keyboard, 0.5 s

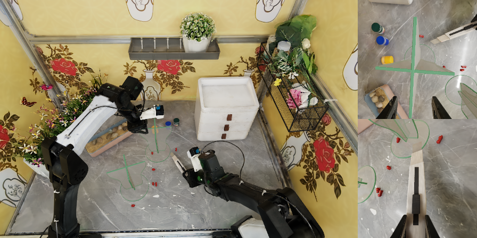R 40 830 391, -56 70 44, 82 37 44, 25. L -136 680 528, 33 93 15, 16 10 -98, 43. Camera 894, 0 76 64, 100 -1 0

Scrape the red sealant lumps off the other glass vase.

R> x25
